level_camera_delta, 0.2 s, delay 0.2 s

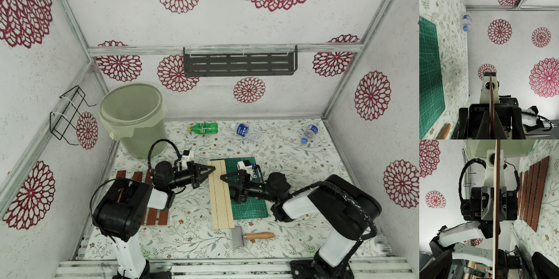R 38 704 375, -98 -1 19, -1 100 1, 93. L -4 706 441, 95 -1 32, 0 -100 -1, 2. Camera 878, -1 77 64, 100 2 0

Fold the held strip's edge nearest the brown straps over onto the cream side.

R502504501499500499501 L500500500500500500498
